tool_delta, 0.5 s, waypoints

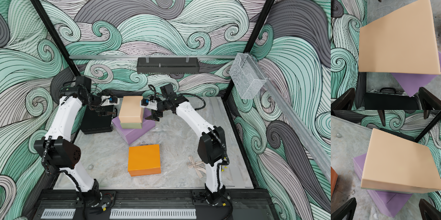R -106 624 525, -81 55 17, -3 -34 94, 92. L -297 594 546, 55 72 42, -2 52 -86, 92. Camera 882, 0 76 65, 100 0 0

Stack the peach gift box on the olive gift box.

R492496470495496499501 L483543481488497490501
